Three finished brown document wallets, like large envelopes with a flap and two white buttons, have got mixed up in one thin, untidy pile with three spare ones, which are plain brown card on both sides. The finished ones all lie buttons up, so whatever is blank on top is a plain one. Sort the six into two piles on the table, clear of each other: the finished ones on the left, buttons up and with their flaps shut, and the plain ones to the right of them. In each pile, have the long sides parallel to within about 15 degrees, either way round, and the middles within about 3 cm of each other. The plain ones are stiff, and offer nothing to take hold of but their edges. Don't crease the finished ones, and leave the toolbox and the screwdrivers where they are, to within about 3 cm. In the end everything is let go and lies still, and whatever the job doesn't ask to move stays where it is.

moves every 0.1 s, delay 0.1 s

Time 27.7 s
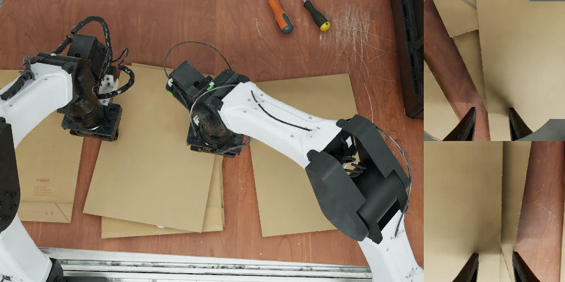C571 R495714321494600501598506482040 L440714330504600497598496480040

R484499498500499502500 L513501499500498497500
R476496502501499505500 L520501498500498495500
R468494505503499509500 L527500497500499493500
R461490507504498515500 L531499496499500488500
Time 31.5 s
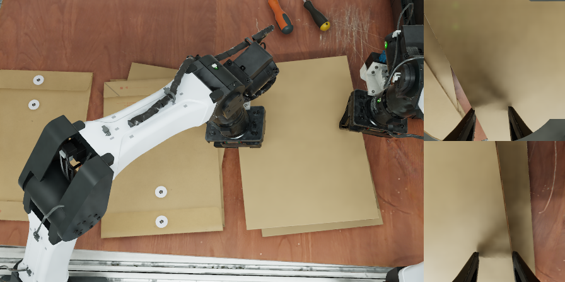C571 R566700326477597508597524490040 L518702319529596493595471490040

R490542477493490514500 L541532520507494490500
R481541482494493514500 L532529524508495489500
R478530486495495514500 L528519524510497488500
R477521487495497514500 L528513523510498488500
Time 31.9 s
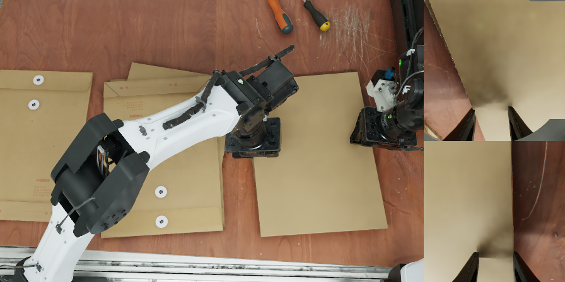C571 R569713323476597505597524496040 L521714318527596492596472494040

R482513488495498511500 L520510523509497492500
R487510485494499509500 L511510521508497495500
R496507485493498504500 L498510517506494501500
R504507485492497500500 L486511514505491506500
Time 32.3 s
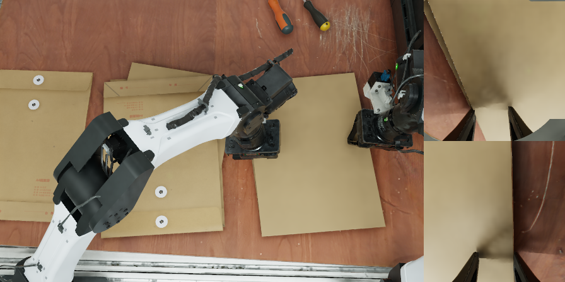C571 R570715325476597507597524498040 L521715319527596493596472494040

R509504487492495498500 L481506512505489508500
R514500490493494496500 L476501509505489510500
R512491490493496495500 L477494509505491512500
R510486487493498494500 L478486509505492513500
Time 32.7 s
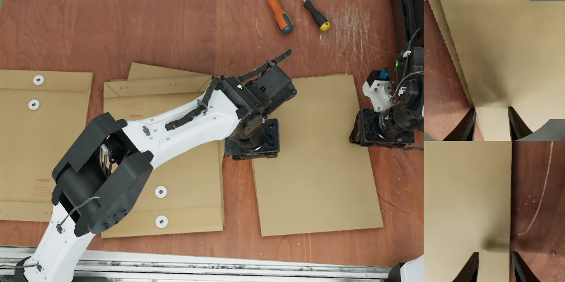C571 R572714326479598506598520503040 L519715319524597495597476499040

R506490483492499496500 L483486510504494511500
R504494482492499498500 L490487512505495506500
R503496483493500499500 L492493511505496504500
R502496485494500500500 L491498510504496504500
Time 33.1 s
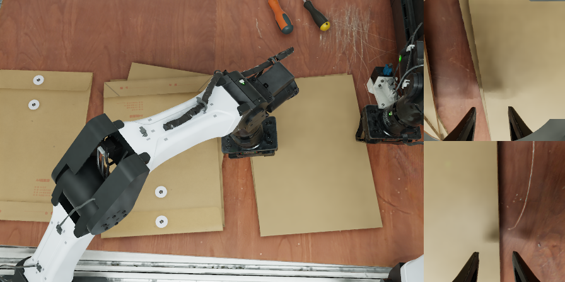C571 R573712326483599503599517503040 L517713319518598496598482501040

R501496487495500500500 L492498510505496503500
R501496488495500500500 L493497511505496503500
R500496490496500500500 L495497510504497502500
R500497493 L497497507503498501500
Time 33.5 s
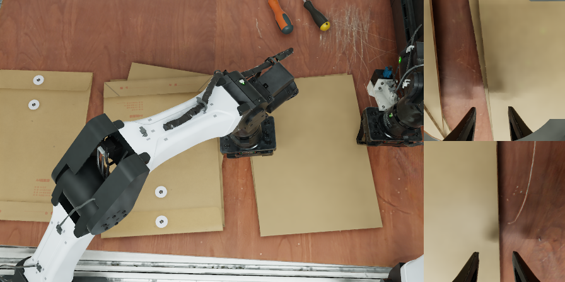C571 R574712323483599500599517503040 L515713320516599498599484502040

R500498495 L499497505
R500500498 L500496503
L501497502
L501497502
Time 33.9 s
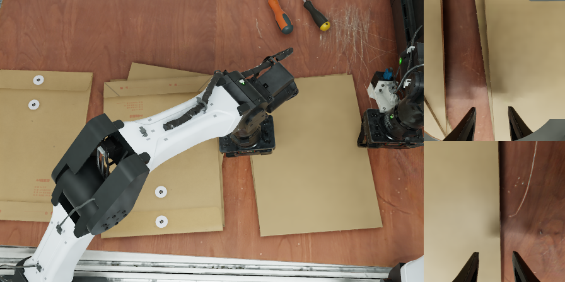C571 R573711322483599499599517502040 L515713320515599500599485503040

L501497501
L501497501
L501498501
hold
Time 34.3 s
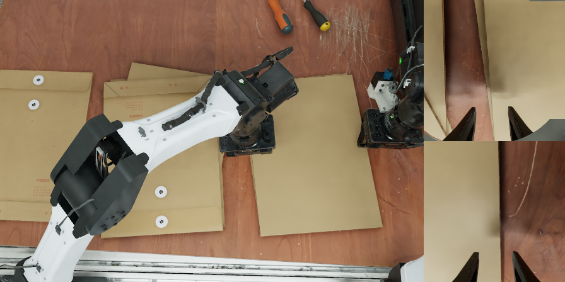C571 R573711322483599499599517502040 L515712321515599500599485503040

hold
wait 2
L501492500500500500513
L501485500500500500513
L491483495500500501508
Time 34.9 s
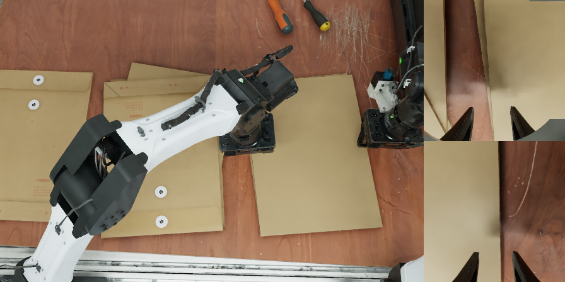C571 R573711322483599499599517503040 L516710321516599501599484503052

L480485489
L457492478498500505500
L439500470498500508500
L428506466498500511500
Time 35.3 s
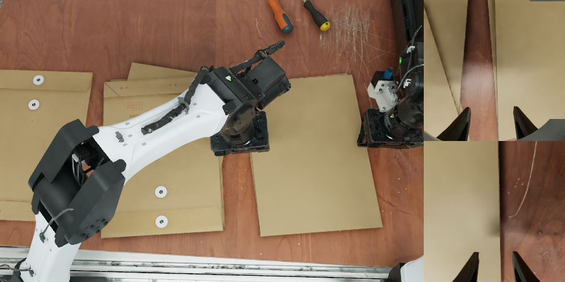C571 R573711322483599499599517503040 L506705316515599500599485505053

L425507466499501511500
L429506469500501510500
L430507470500502510500
L442512475501502509500
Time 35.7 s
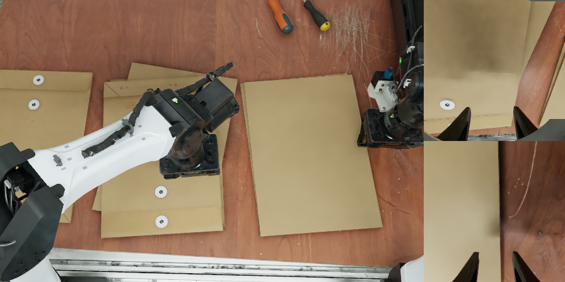C571 R573711322483599499599517503040 L482704306506600500600494506053

L451518478500502508500
L468527486500503506500
L481532492499503504500
L491531498500502503500
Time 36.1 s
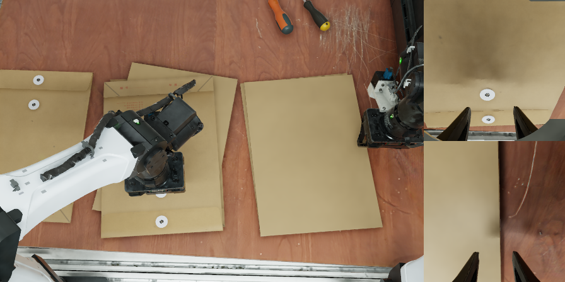C571 R573711322483599499599517503040 L470708301501600500600499506053

L496528500500502502500
L496526499499502503500
L494526497498502504500
L493522495497501505500
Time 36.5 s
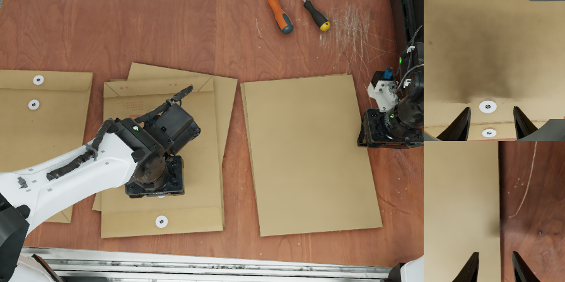C571 R573711322483599499599517503040 L471712302503600502600496505053

L492518495497501505500
L492516494497501505500
L492515494497501505500
L491515493497501505500
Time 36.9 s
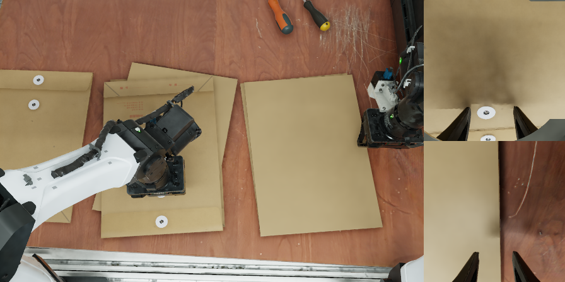C571 R573711322483599499599517503040 L471713302504600503600496505053

L491515492496501505500
L492513493496501505500
L495508495498501503500
L495506495498501503500
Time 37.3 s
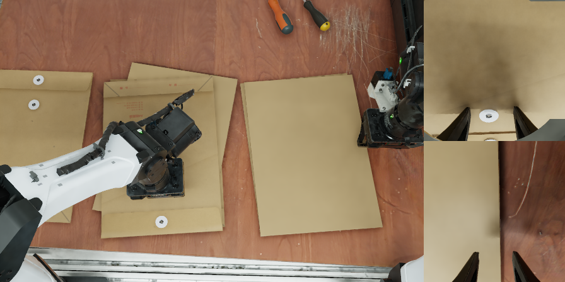C571 R573711322483599499599517503040 L470715302502600502600498505053

L495506495498501503500
L495498496498501503492
L495490495498501503492
L496480495498501502495
L498472495
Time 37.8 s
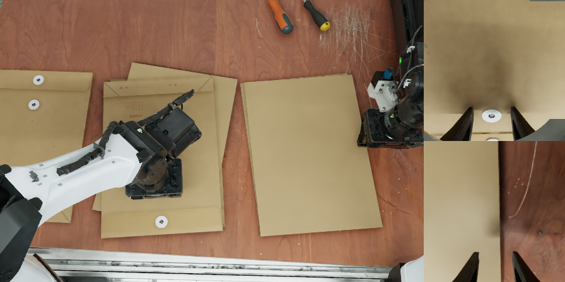C571 R573711322483599499599517503040 L469715301499600501600501505046

L500475496
L503480497
L502497496
L502508497
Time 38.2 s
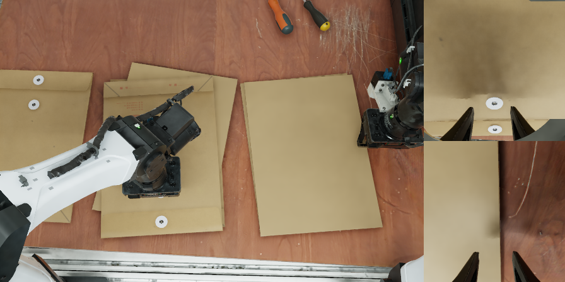C571 R573711322483599499599517503040 L468711301498600500600502505046

L502513498
L502516498
L503515499
L504513500
